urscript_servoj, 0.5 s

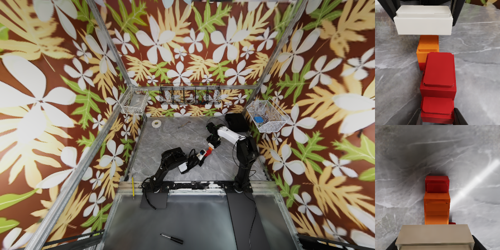R joints 25 108 82 -63 1 76, 318 -151 82, 1 0 -100, -78 -63 -1, 63. L joints -61 123 34 69 -10 -1, 243 -80 27, 58 -74 -34, -79 -62 0, 31. Camera -138 52 922, 64 2 -77, 0 -100 -2
servoj([0.4313, 1.8894, 1.4385, -1.0946, 0.0088, 1.3319]) # right
rq_move(83) # right
servoj([-1.0616, 2.1420, 0.5991, 1.2106, -0.1687, -0.0217]) # left
rq_move(170) # left

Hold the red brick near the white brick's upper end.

rq_move(193) # right
servoj([-1.0388, 2.1446, 0.6252, 1.1896, -0.1526, -0.0152]) # left
rq_move(255) # left
